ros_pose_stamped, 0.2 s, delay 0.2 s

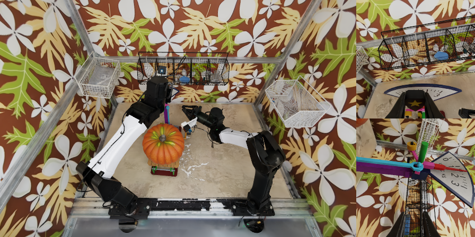R 443 30 273, 55 83 7, -16 2 99, 24. L 427 145 441, 96 1 -27, -4 -99 -16, 25. Camera -118 66 881, 63 0 -78, 0 -100 0
right_pose: {position: {x: 0.4430, y: 0.0303, z: 0.2730}, orientation: {x: 0.149, y: 0.664, z: 0.683, w: 0.264}}
right_gripper: {position: 0.0235}
left_pose: {position: {x: 0.4268, y: 0.1447, z: 0.4412}, orientation: {x: -0.795, y: 0.062, z: -0.601, w: 0.052}}
left_gripper: {position: 0.0252}

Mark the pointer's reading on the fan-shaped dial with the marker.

right_pose: {position: {x: 0.4390, y: 0.0348, z: 0.2979}, orientation: {x: 0.110, y: 0.637, z: 0.704, w: 0.295}}
right_gripper: {position: 0.0231}
left_pose: {position: {x: 0.4507, y: 0.1280, z: 0.4675}, orientation: {x: -0.754, y: 0.063, z: -0.653, w: 0.010}}
left_gripper: {position: 0.0001}
